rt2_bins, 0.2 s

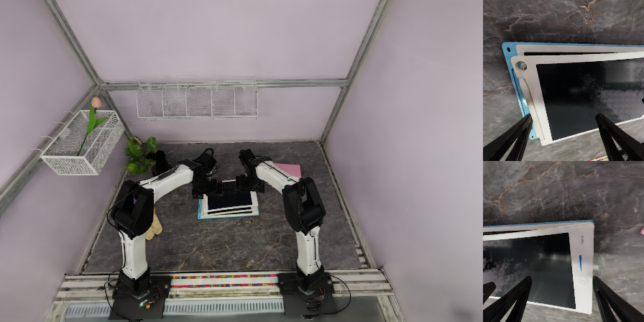R 382 -100 59, 16 17 -97, -1 -99 -17, 87. L 355 69 56, 7 -21 -98, 3 -98 21, 90. Camera -112 -61 874, 64 -1 -77, -2 -100 0

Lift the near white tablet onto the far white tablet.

0 126 123 126 130 130 129 9 128 135 128 128 129 128 0
